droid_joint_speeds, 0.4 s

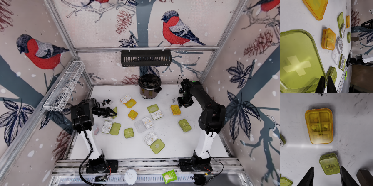R joints 4 115 104 -81 1 0, 379 -283 124, -2 -1 -100, 6 -100 1, 42. L joints 16 122 79 -69 60 37, 352 253 69, 6 -87 -48, -18 -49 85, 4. Camera -118 50 887, 65 0 -76, -1 -100 -1

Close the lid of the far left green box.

[0.00, 0.00, 0.00, 0.00, 0.00, 0.00, 0.54, 0.00, 0.00, 0.00, 0.00, 0.00, 0.00, 1.00]
